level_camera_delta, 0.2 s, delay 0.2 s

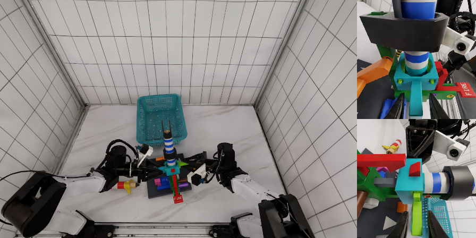R 32 728 367, -94 26 24, -11 -86 50, 26. L -80 740 341, 97 23 6, 17 -51 -84, 31. Camera 886, 0 76 65, 100 0 0

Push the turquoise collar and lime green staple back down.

R500500501500500500474 L500499500500500500472
